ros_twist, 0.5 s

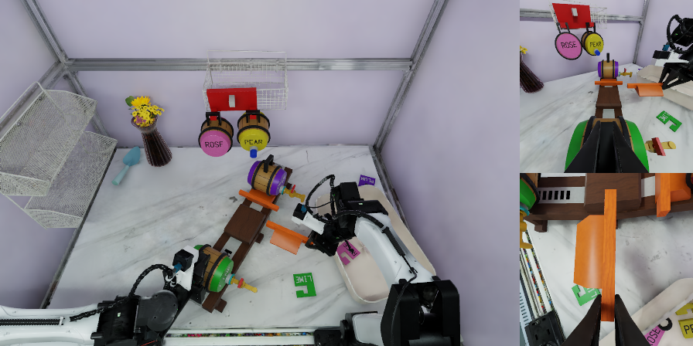R 241 -206 123, 14 48 -87, 88 -47 -11, 14. L 164 82 201, 88 -44 -19, -45 -89 -2, 14. Camera -126 -55 884, 64 -1 -77, -2 -100 0

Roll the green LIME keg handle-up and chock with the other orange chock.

right_twist: {linear: {x: 0.000, y: 0.000, z: 0.000}, angular: {x: 0.00, y: 0.00, z: 0.00}}
right_gripper: {position: 0.000}
left_twist: {linear: {x: -0.004, y: 0.002, z: 0.001}, angular: {x: -0.02, y: -0.03, z: 0.00}}
left_gripper: {position: 0.013}
